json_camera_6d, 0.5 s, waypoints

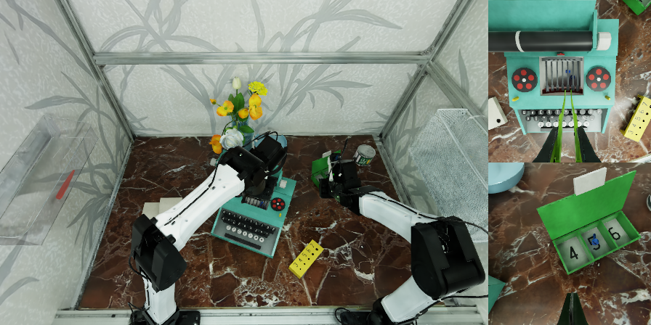R 303 78 930, 1 -8 100, 100 -1 -1, 2. L 41 87 775, 14 32 94, 93 28 -23, 19. Camera 873, 0 -61 -79
{"right": {"position": [0.303, 0.078, 0.930], "rotation": [-0.011, -0.996, -0.084, 1.000, -0.010, -0.009], "gripper": 0.002}, "left": {"position": [0.041, 0.087, 0.775], "rotation": [0.333, -0.908, 0.256, 0.933, 0.277, -0.231], "gripper": 0.019}}

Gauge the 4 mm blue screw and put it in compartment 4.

{"right": {"position": [0.310, 0.036, 0.969], "rotation": [-0.084, -0.971, -0.225, 0.992, -0.104, 0.077], "gripper": 0.000}, "left": {"position": [0.041, 0.087, 0.775], "rotation": [0.336, -0.907, 0.255, 0.931, 0.279, -0.234], "gripper": 0.018}}
